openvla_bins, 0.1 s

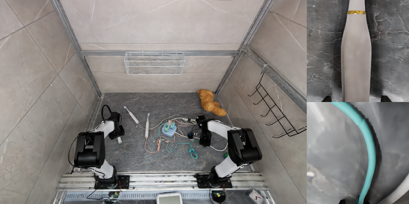R 369 304 891, 23 72 66, 35 -69 63, 18. L -263 248 927, -8 52 85, 91 -31 27, 50. Camera 886, 1 -65 -76

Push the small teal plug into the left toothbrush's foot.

128 128 128 128 128 128 46 128 128 128 128 128 128 135
